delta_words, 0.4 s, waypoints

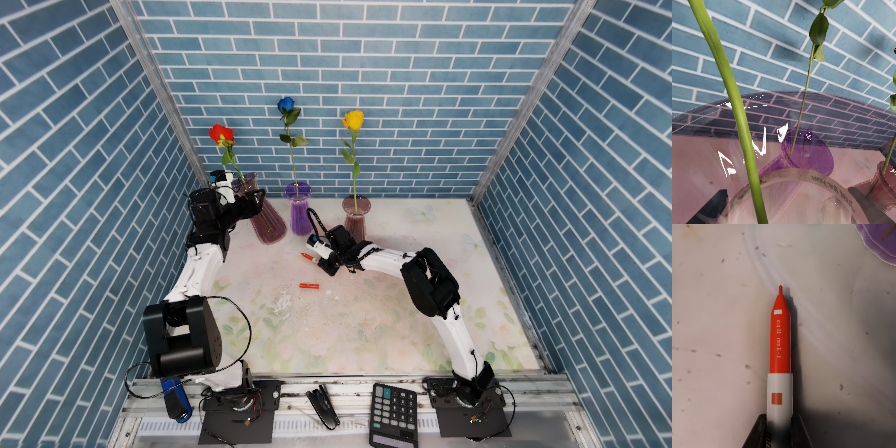R -41 874 540, -54 78 32, 50 0 87, 14. L -244 590 603, 37 20 91, 85 -46 -25, 70. Camera 888, 1 77 64, 100 -1 0

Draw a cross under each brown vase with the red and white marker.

R left 1 up 15 near 1 tipleft 1 close 14 L right 8 up 16 near 4 tipaway 1 cw 1 tipright 1 close 41
